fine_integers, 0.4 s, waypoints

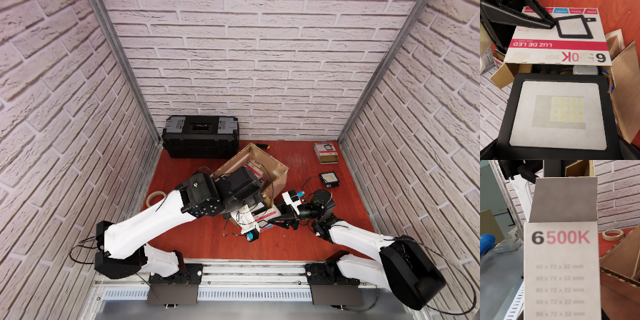R 154 -49 221, -13 99 -1, 97 12 -22, 37. L 164 42 326, 44 -39 -81, -23 82 -52, 90. Camera -128 71 893, 63 -1 -78, 0 -100 2
15404,-4910,22095,-12299,-11184,-9436,3735,16363,4160,32627,-4807,26317,-6819,9035

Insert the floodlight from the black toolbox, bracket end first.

15446,-4930,22068,-12335,-11201,-9497,3500,16413,2503,31045,-4767,26226,-6997,4988
